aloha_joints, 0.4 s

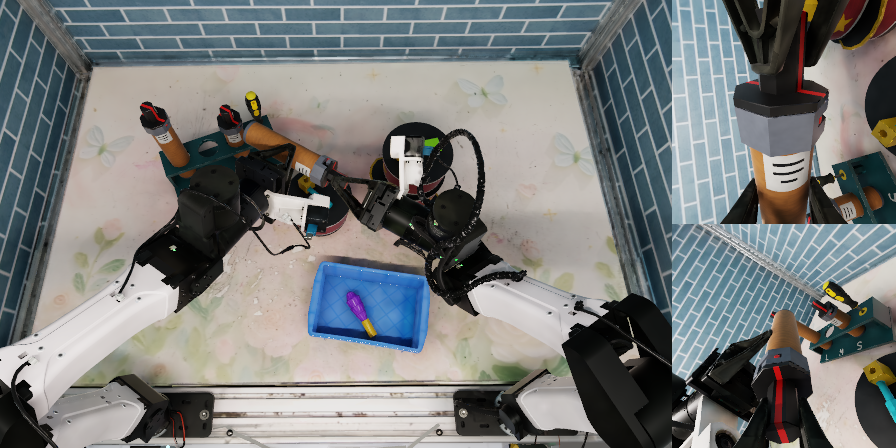R joints 32 88 35 52 -26 59, 329 -15 218, 53 85 -1, 43 -28 -86, 21. L joints -34 79 47 15 -3 88, 369 67 222, 82 -49 -31, -27 14 -95, 37. Camera 10 -12 845, 37 1 -93, 0 -100 -1
[-0.587, 1.382, 0.817, 0.260, -0.054, 1.536, 0.39, 0.554, 1.536, 0.614, 0.916, -0.456, 1.023, 0.22]

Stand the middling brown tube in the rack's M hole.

[-0.582, 1.380, 0.819, 0.255, -0.040, 1.541, 0.31, 0.554, 1.538, 0.612, 0.926, -0.456, 1.017, 0.36]
